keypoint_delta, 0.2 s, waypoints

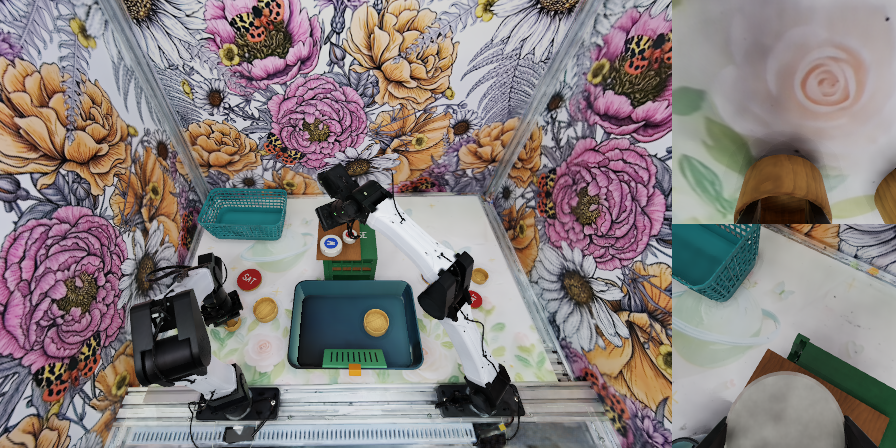R -22 646 569, -29 79 53, 87 0 48, 63. L -326 856 344, 1 100 -4, 87 1 49, 27. Camera 886, -1 77 64, 100 2 0

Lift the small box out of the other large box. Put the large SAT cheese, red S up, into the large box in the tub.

R501500499510500508492498497 L497508504511500514485500502
